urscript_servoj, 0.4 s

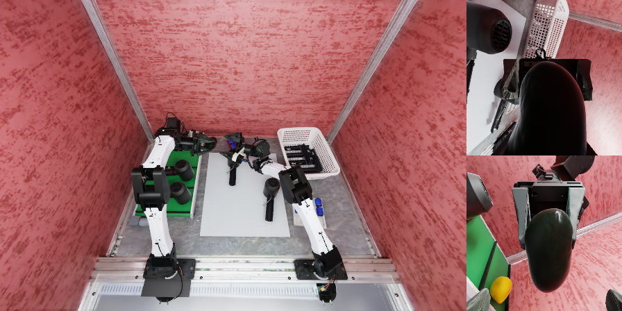R joints 26 152 112 68 -58 -48, 498 97 208, 4 97 24, 28 -24 93, 90. L joints 2 122 111 -52 69 -42, 476 161 232, 19 -93 -32, 31 -25 92, 44. Camera -119 57 893, 63 0 -78, 0 -100 1
servoj([0.4474, 2.6478, 1.9598, 1.1833, -1.0187, -0.8327]) # right
rq_move(3) # right
servoj([0.0365, 2.1353, 1.9337, -0.9086, 1.2091, -0.7411]) # left
rq_move(131) # left

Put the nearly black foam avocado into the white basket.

rq_move(0) # right
servoj([0.0413, 2.1353, 1.9337, -0.9086, 1.2114, -0.7376]) # left
rq_move(178) # left
